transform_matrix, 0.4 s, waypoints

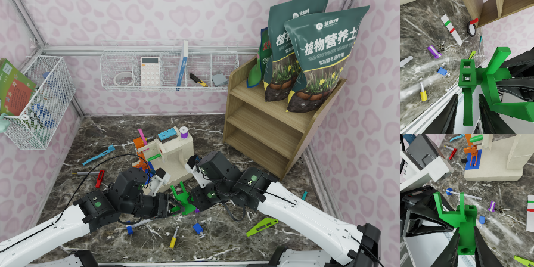R 174 -32 218, 19 59 -78, 57 -72 -40, 22. L 151 18 190, 9 -81 -58, -19 -58 79, 34. Camera -122 -55 879, 64 0 -77, -1 -100 -1
right matrix: 0.796 0.574 0.192 0.174 0.373 -0.715 0.591 -0.032 0.476 -0.399 -0.784 0.218; gripper: 0.022
left matrix: 0.978 -0.188 0.093 0.151 -0.035 -0.582 -0.813 0.018 0.207 0.792 -0.575 0.190; gripper: 0.034

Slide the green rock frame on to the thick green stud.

right gripper: 0.000
left matrix: 0.977 -0.189 0.094 0.151 -0.036 -0.588 -0.808 0.018 0.208 0.786 -0.582 0.190; gripper: 0.000
